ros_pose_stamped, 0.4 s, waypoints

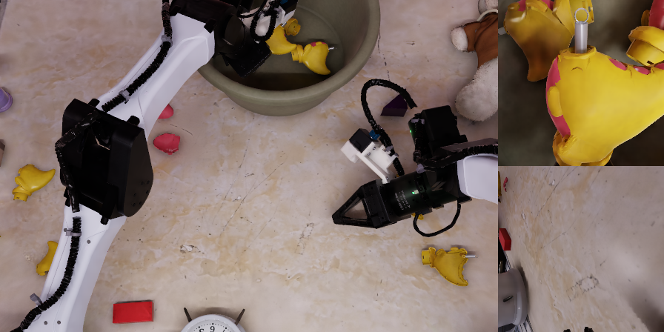R 246 -110 48, -14 81 -58, 34 -51 -79, 10. L 549 38 52, 39 -21 -90, -76 -62 -18, 21. Camera -7 -1 850, 39 4 -92, 2 -100 -4
right_pose: {position: {x: 0.2456, y: -0.1104, z: 0.0477}, orientation: {x: -0.869, y: -0.184, z: -0.019, w: 0.460}}
right_gripper: {position: 0.0097}
left_pose: {position: {x: 0.5493, y: 0.0381, z: 0.0524}, orientation: {x: 0.871, y: -0.435, z: 0.227, w: 0.009}}
left_gripper: {position: 0.0209}

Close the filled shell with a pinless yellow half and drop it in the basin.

right_pose: {position: {x: 0.2458, y: -0.1100, z: 0.0484}, orientation: {x: -0.868, y: -0.186, z: -0.018, w: 0.460}}
right_gripper: {position: 0.0094}
left_pose: {position: {x: 0.5605, y: 0.0290, z: 0.0713}, orientation: {x: 0.862, y: -0.434, z: 0.263, w: 0.009}}
left_gripper: {position: 0.0156}
